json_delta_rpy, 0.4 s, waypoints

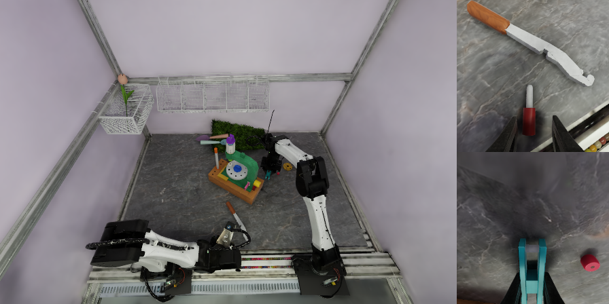R 439 -170 18, -4 1 -100, -31 -95 0, 21. L 89 60 30, 53 -34 -78, -50 -87 3, 34. Camera -113 59 888, 63 -1 -78, -2 -100 0

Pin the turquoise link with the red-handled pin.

{"right": {"position": {"x": 0.3, "y": 0.0, "z": 0.1}, "grip": 0.15}, "left": {"position": {"x": 4.7, "y": 2.8, "z": -13.1}, "rotation": {"roll": 1.7, "pitch": 0.4, "yaw": 0.1}}}
